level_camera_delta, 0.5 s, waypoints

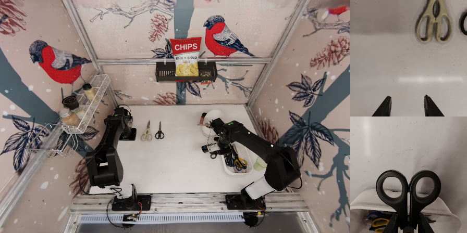R 261 775 395, 4 100 4, -18 -3 98, 21. L -274 746 465, 0 98 20, 100 0 0, 37. Camera 883, 0 76 65, 100 0 0

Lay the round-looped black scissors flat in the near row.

R435520449490427501479 L500500500500500500501
